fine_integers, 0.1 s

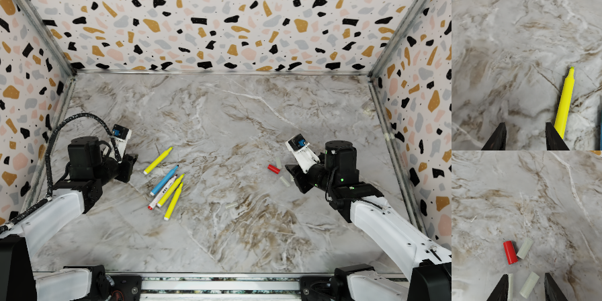R 322 -204 94, 63 39 -67, 60 -79 10, 35. L 354 270 82, 72 -21 -66, -33 -94 -6, 37. Camera -27 -9 819, 47 0 -88, 0 -100 0
32215,-20397,9364,-25600,-9205,-11886,3519,35378,27047,8216,27390,-5079,12565,3695

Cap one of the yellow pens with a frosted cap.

27228,-14081,7001,-23934,-15320,-6576,3496,33765,23262,5633,26521,-9691,8170,3497
